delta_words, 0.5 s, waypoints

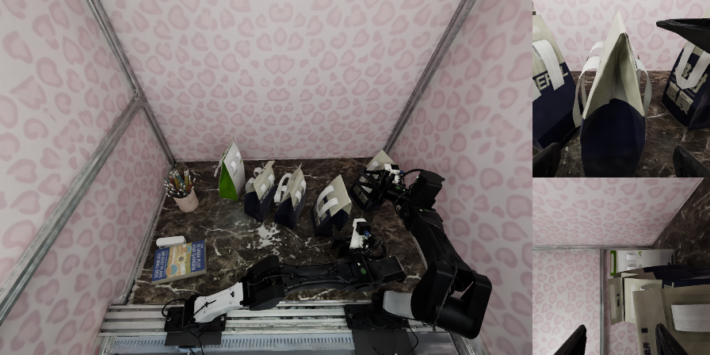R 318 597 481, -78 8 62, 8 100 -3, 53. L 264 693 347, -3 18 98, 100 3 2, 88. Camera 893, -1 77 64, 100 1 0

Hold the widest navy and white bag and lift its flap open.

R left 1 up 1 near 1 cw 1 open 1 L away 30 tipaway 0 open 1
